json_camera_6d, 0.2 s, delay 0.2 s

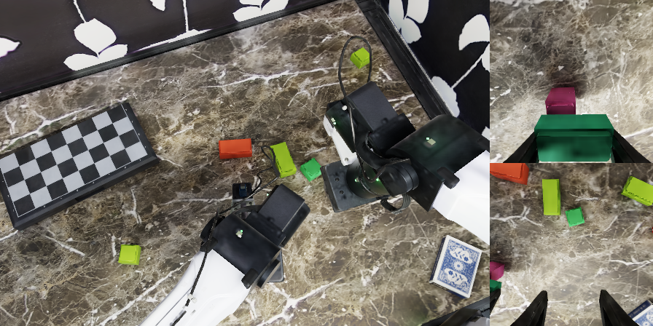R 155 35 651, -11 17 98, 95 -27 15, 50. L 2 163 687, 0 26 97, 100 -5 2, 63. Camera 763, 0 -39 -92
{"right": {"position": [0.155, 0.035, 0.651], "rotation": [-0.289, -0.948, 0.130, 0.951, -0.269, 0.151], "gripper": 0.050}, "left": {"position": [0.002, 0.163, 0.687], "rotation": [-0.055, -0.965, 0.256, 0.998, -0.053, 0.017], "gripper": 0.063}}

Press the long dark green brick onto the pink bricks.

{"right": {"position": [0.155, 0.035, 0.651], "rotation": [-0.290, -0.948, 0.131, 0.951, -0.270, 0.151], "gripper": 0.049}, "left": {"position": [-0.004, 0.150, 0.679], "rotation": [-0.089, -0.974, 0.209, 0.996, -0.088, 0.012], "gripper": 0.021}}
